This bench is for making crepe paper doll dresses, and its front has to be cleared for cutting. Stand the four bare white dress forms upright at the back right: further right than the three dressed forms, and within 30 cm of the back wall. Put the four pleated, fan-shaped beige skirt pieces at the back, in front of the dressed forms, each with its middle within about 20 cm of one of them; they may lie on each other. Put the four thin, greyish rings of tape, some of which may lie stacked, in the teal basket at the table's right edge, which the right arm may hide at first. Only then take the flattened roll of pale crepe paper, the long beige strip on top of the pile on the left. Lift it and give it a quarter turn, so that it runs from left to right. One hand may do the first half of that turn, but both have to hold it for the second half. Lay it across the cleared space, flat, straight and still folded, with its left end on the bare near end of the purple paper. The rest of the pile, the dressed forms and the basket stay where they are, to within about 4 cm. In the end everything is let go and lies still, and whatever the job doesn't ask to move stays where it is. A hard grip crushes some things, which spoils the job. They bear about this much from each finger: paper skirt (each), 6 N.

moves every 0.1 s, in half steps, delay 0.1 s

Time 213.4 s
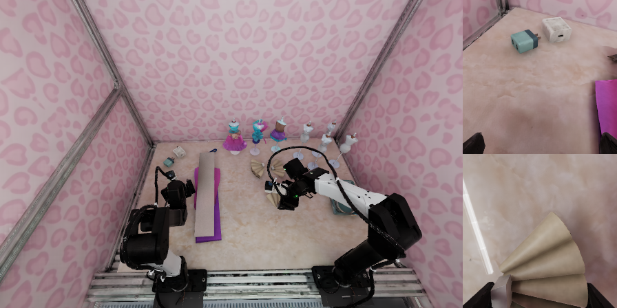C550 R550702352468593514531496595070 L430703372473547584593492535094

R515508603507560508500
R517506604507562508500
R518506607507562508500
R521506606507562508500
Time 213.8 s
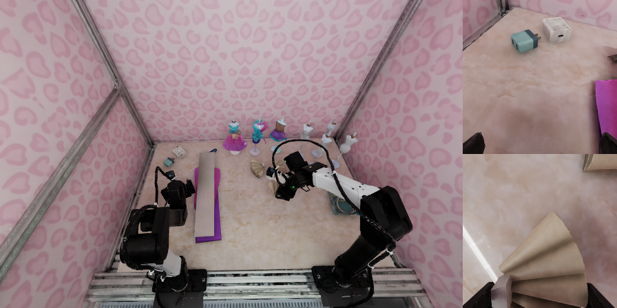C550 R552702364470592524556496582070 L430703372473547584593492535094

R521508606507562508500
R523508605507562508500
R523508605508562506500
R525508606508562506500
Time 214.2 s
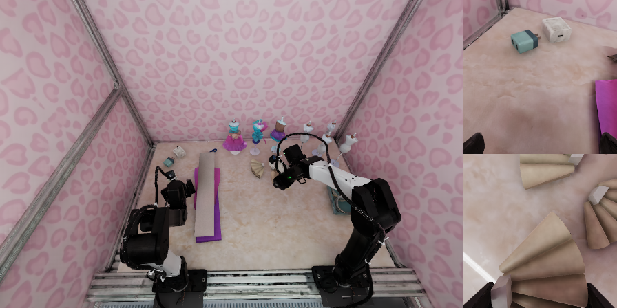C550 R555702377475591533577498563070 L430703372473547584593492535094

R526508604508562506500
R529510604508562506500
R530510602508564506500
R528524592506556506500
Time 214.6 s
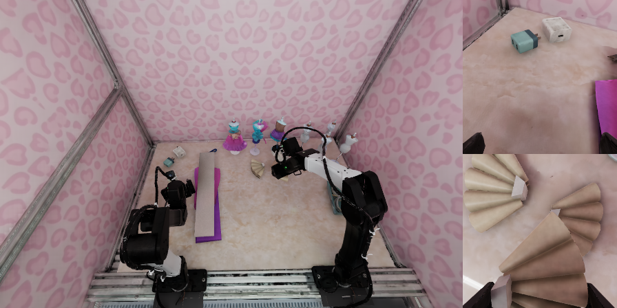C550 R556701391482589541592500540070 L430703372473547584593492535094

R527536578503548504500
R526546561502538501500
R524540544502526501500
R520538535503518499500
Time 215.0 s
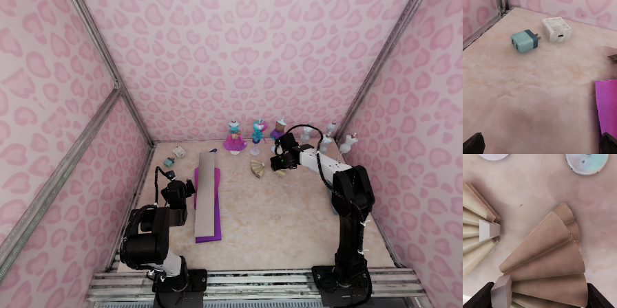C550 R557705399488589543597502522070 L430703372473547584593492535094

R516534534505512498500
R515536535506508497500
R513538534506506497500
R513536534506506497500
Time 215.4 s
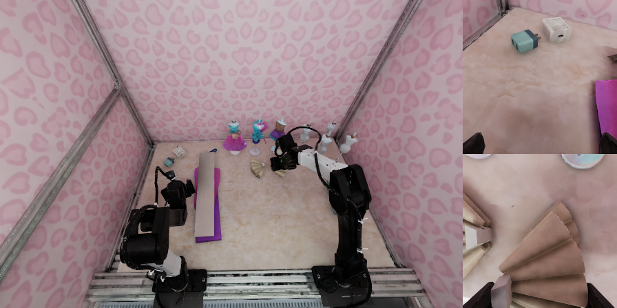C550 R558708400489590543598502520070 L430703372473547584593492535094

R513534534508506498500
R513532536508506498500
R513530534508506498500
R515526531507506499500
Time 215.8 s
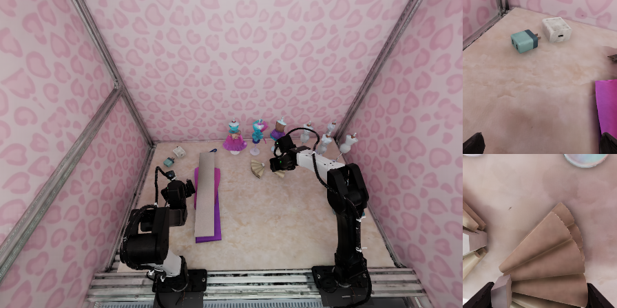C550 R557711401489590543598502520070 L430703372473547584593492535094

R515522528507506499500
R515518528507506499500
R514518525505506498500
R513520523505504498500
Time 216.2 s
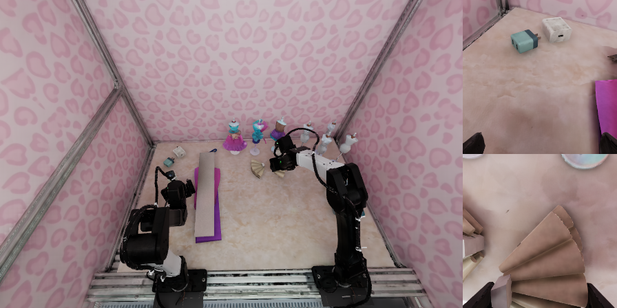C550 R558711402489589544598502519070 L430703372473547584593492535094

R513518523505504498500
R512516520504504497500
R509510514
R502502508
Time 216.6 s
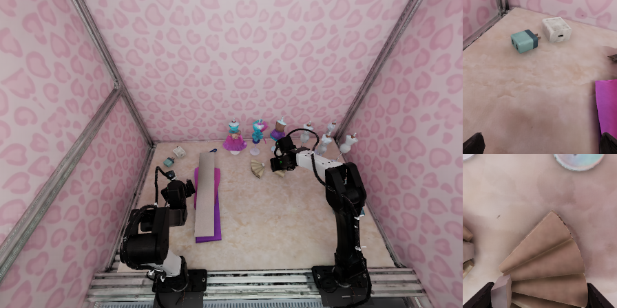C550 R559714404491589545598501517070 L430703372473547584593492535094

R500496504
R498494504
hold
hold
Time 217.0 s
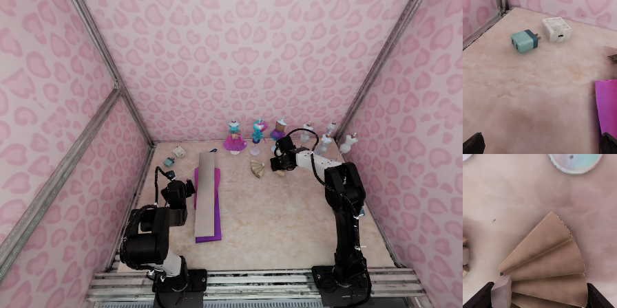C550 R559713405491588546599501517070 L430703372473547584593492535094

hold
R500502496
R500502496
R500502496
R500502496
R500502496
R500502496
R500502496
R502502496
R502502496
R500502496
R500502496
R502502496500500500513
R502502496500500500513
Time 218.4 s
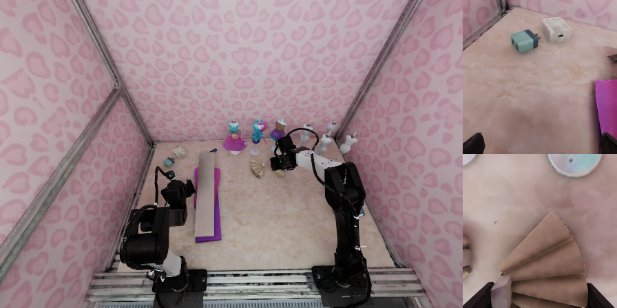C550 R560713405491589546599501517079 L430703372473547584593492535094

R501502498500500500508
hold
R499496502
R499496502
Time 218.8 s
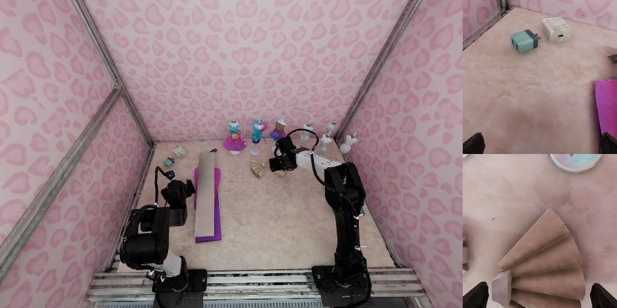C550 R560714404491589545599501517083 L430703372473547584593492535094

R499496502
R498494504
R498494504
R498494504
R499494502
R499496502
R499496502
R502496501
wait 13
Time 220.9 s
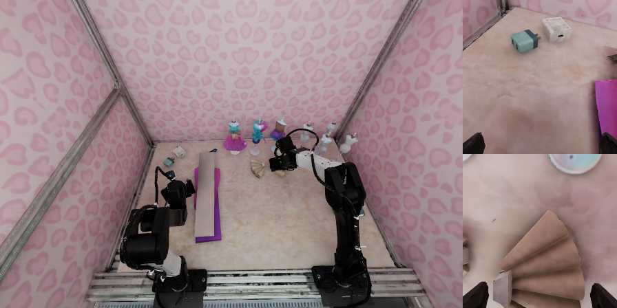C550 R560714405491588546599501517083 L430703372473547584593492535094

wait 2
R501480489 L506498494496502500500
R503460477 L513494489491504500500
R504438463499494497500 L528486472479508498500
R504426454497486496500 L543476462469512495500
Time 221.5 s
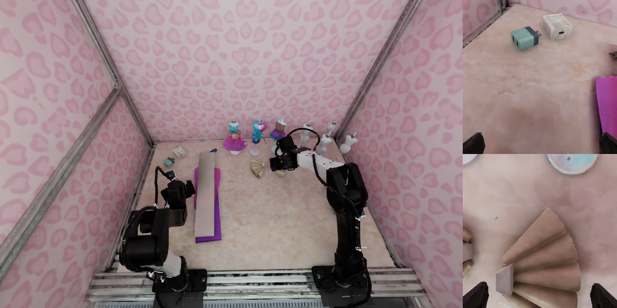C550 R560708403491588547599501517083 L431702370474550582594493534094

R498452456496472491500 L556474450460514495500
R490484459491458486500 L560484439449514493500
R485514460486448484510 L563508425438516492500
R480524460484442483510 L559520414434514492500
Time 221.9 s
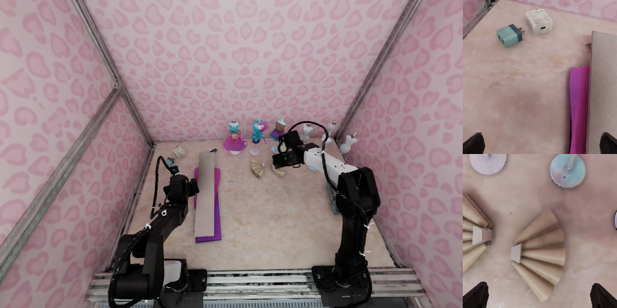C550 R560699399488587548595496531087 L440693366482562577596496527094

R478520461486440484506 L558526408433514494500
R476514465489440483500 L559526407434514492500
R475508466490440485500 L559526407436514493500
R474502468491438486500 L558526408438514492500
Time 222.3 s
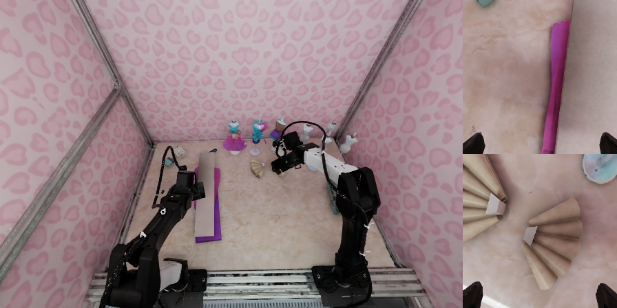C550 R559701395484591539583491555093 L450694356490581558598499519094

R470496471493436487500 L558534408438514494500
R469496472493436487500 L556540407438514494500
R469498470493436487500 L554540411439512495500
R469502468490436488500 L552534415442512494500
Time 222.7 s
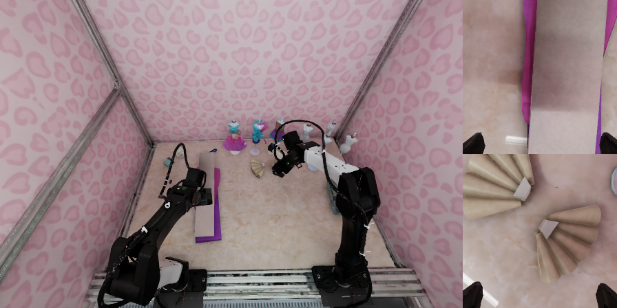C550 R556698392480592533561485578093 L460699345497594533600500509094

R470506466489438487500 L539524430454508496500
R471510464489438487500 L527514444463504496500
R471518464487438486500 L513506459477500497500
R471526460483436484500 L506502472483500498500
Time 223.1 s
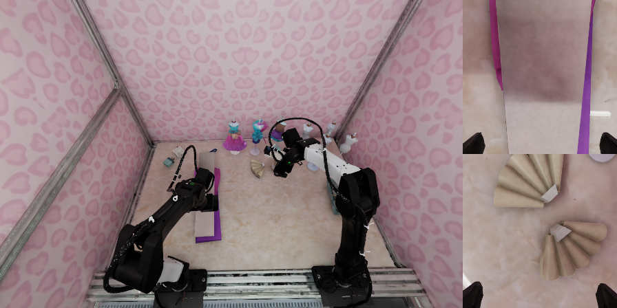C550 R554695390478593529540482590093 L465701339499598519600500505094

R473528461483436484500 L502500479489500499500
R474530459482436483500 L502500483491500500500
R475532457482438483500 L501500485491500500500
R475530457482438483500 L500498487493500501500
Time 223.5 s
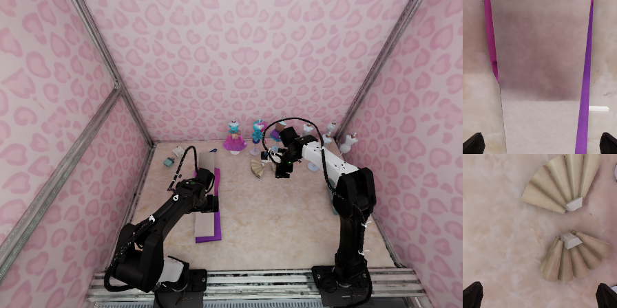C550 R551694387478595522512480597093 L465701338500598517600499505094

R476530456482438483500 L501498489493498501500
R476530456480438482500 L501498494
R478530456480438482500 L500500496
R481532456480438482500
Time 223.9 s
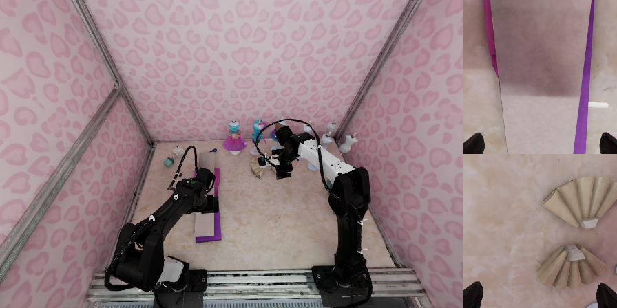C550 R548693385480597516484481597093 L465701337500599515600500506094

R484532453478440482500
R487530452479440480500
R486530454480440478500
R489532453480440478500
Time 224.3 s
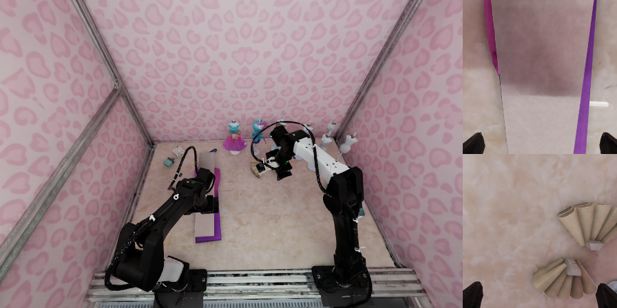C550 R544692381484598508453485587093 L465701336499599514600500506094

R491532452480442478500
R495532454480446478500
R499532459481456481500
R499532463481458481500
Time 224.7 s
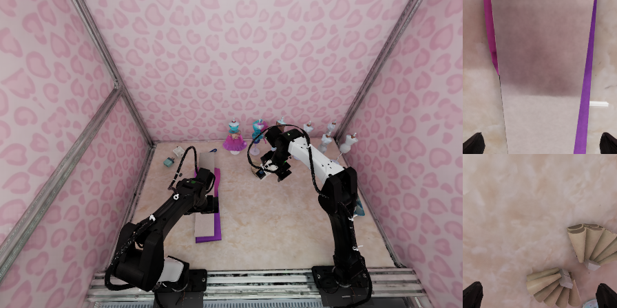C550 R542692378489599504433489574093 L465701336499599514600500506094

R499532463481458481500
R498532465481464481500
R499532463480468482500
R502532467482474483500
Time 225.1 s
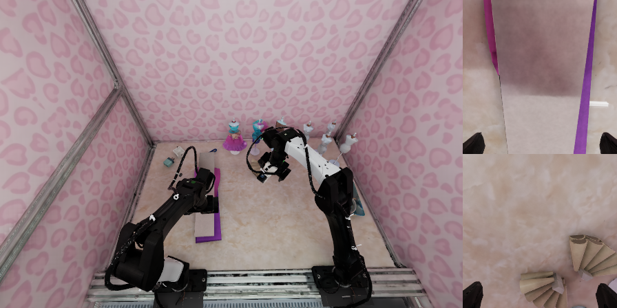C550 R541692376493600503423493563093 L465701336499599514600500506094

R504532471482482486500
R505532473482488488500
R506532476483492489500
R503532477482494491500
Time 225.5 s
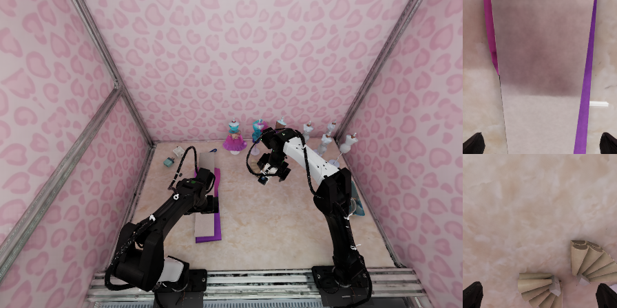C550 R541691375495600502419495559093 L465701336499599514600500506094

R503534477482494491500
R502530479484496492500
R502518483489498494500
R502504492
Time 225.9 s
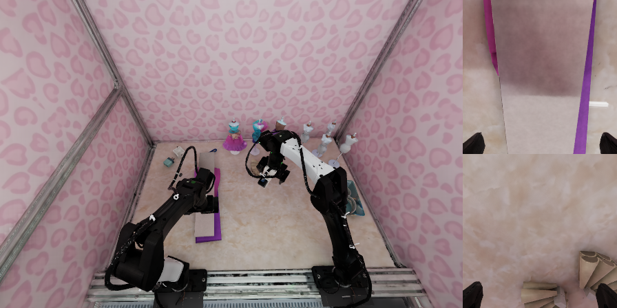C550 R541696373499600495418502557093 L465701336500599514600500506094

R501496498
R500496500
hold
hold
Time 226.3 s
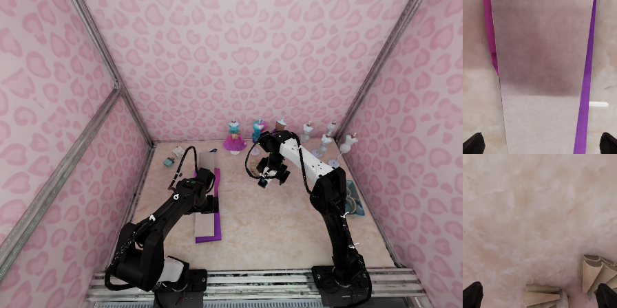C550 R541696372499600494418503557093 L465701336500599514600500506094

hold
L500520500
L499538502
L498548499500502500500
L497552494
L496542495
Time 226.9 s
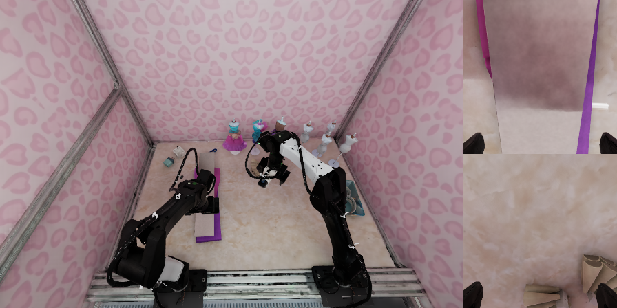C550 R541696372499600494418503557093 L465706337500599514600499506094

L496530498
L497528496
L497528494
L496530491
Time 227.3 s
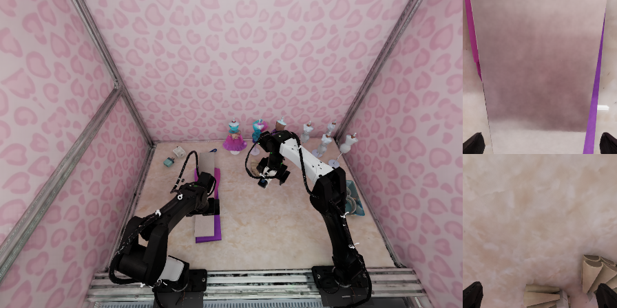C550 R541696372499600494418503557093 L465709338500599516600499506094

L494530490
L496528491
L494524490
L495520488
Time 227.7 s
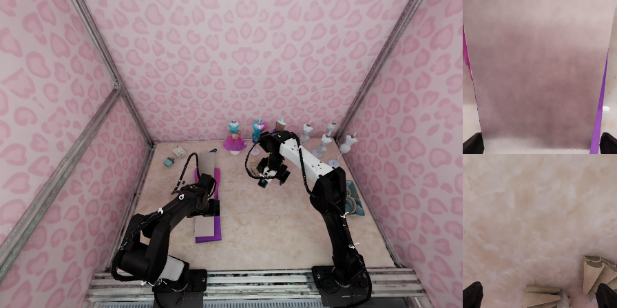C550 R541696372499600494418503557093 L466712338500599516600499506094

L495516488
L495514488
L494514486
L494514486
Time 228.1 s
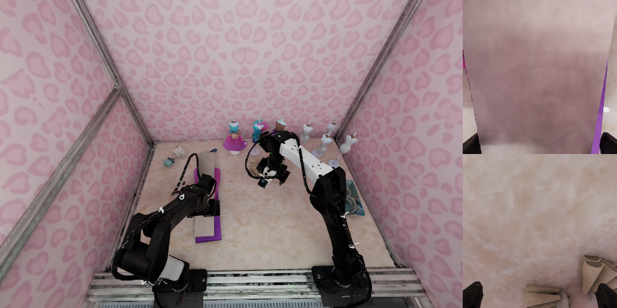C550 R541696372499600494418503557093 L466712338500599517600499506094

L493510487
L497506494
hold
hold
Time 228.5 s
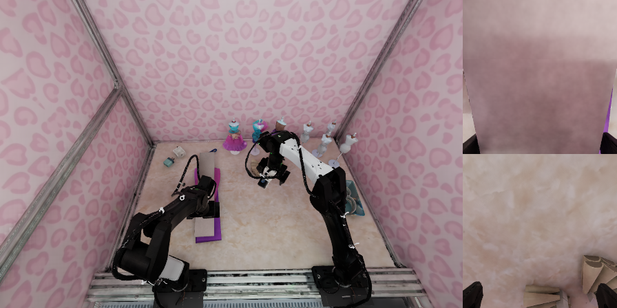C550 R541696372499600494418503557093 L465714337500599515600499505094

hold
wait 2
L500500500500500500495
L500500500500500500495
L501500498500500500490
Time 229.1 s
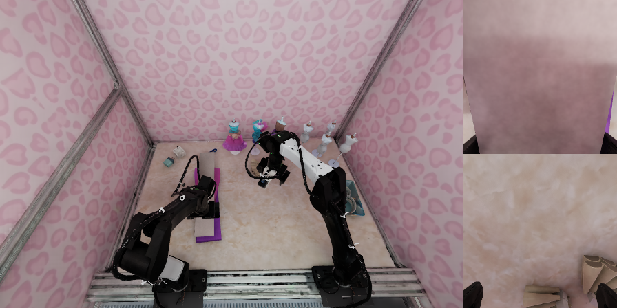C550 R541696372499600494418503557093 L465714337500599515600499505090

L501500498500500500490
L500500500500500500490
L500498500500500500490
L500498500500500500495
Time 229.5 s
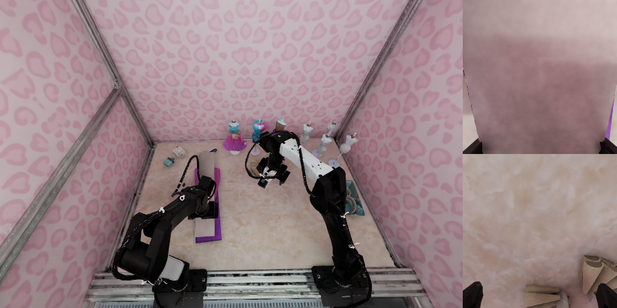C550 R541696372499600494418503557093 L465714336500599515600500505082

L500498500500500500495
L500486496504500500495
L500472491506500501505
L500450482513500500500
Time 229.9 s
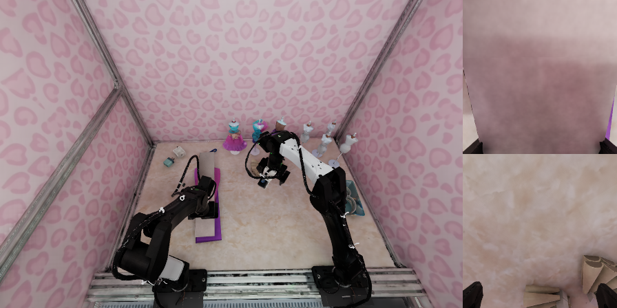C550 R541696372499600494418503557093 L465713336500599515600499505081

L501434476517500502500
L511438470517506502500
L521454464512510504500
L538478459506518506500
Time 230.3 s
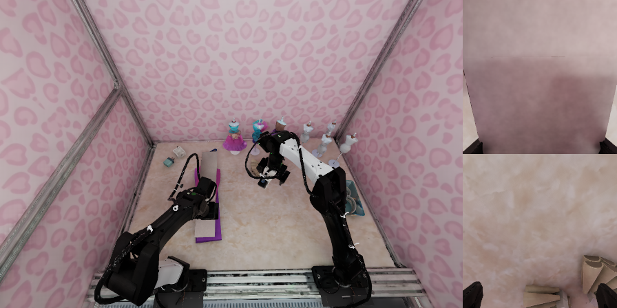C550 R541696372499600494418503557093 L468704333503597524600497499081

L550494457502526505500
L557502456503530504500
L562502460504530502500
L564500461504532502500
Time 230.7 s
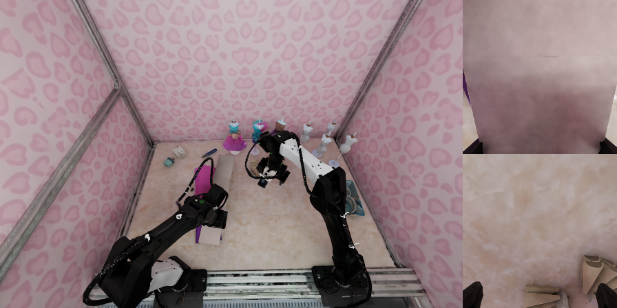C550 R541696372499600494418503557093 L479705324506597522598499479081

L568498466506532501500
L568504470507530499500
L564506477507528499500
L549504490507518499500
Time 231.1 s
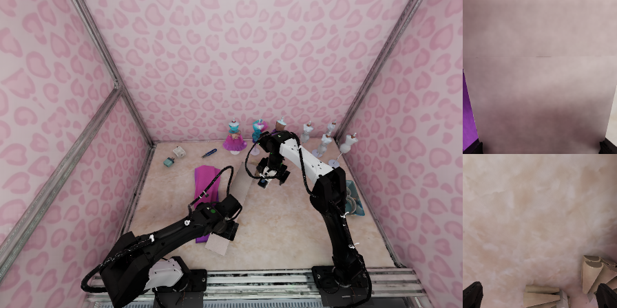C550 R541696372499600494418503557093 L489706317510598519591499459081

L542504493508514498500
L538502497508512498500
L538500497508512498500
L532502499506510497500
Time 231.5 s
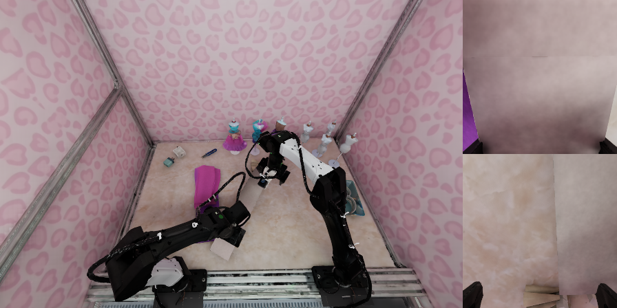C550 R541696372499600494418503557093 L495708313511598518586500450081

L529498502506508497500
L524496506506506497500
L523496503506506497500
L523496503506506497500
